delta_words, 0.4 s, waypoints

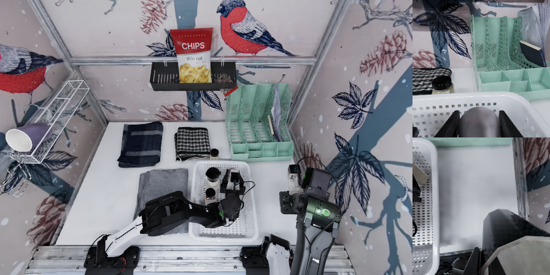R 291 655 259, 15 88 46, 99 -14 -7, 8. L 117 770 430, 10 -2 99, 99 0 -10, 42. Camera 896, 0 77 63, 100 0 0

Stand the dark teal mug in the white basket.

R right 0 tipaway 0 close 6 L right 4 down 14 near 7 cw 1 tipleft 1 close 6
